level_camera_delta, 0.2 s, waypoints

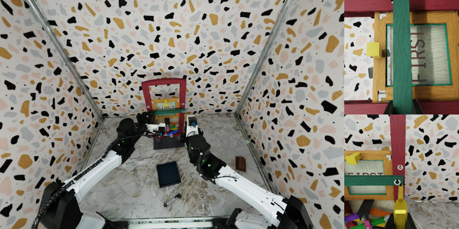R 64 510 418, -11 3 99, 99 0 11, 12. L -111 515 490, 47 2 88, -1 100 -2, 19. Camera 865, -2 73 68, 100 2 0

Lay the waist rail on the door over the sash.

R499499503500500500488 L501490500503501499486
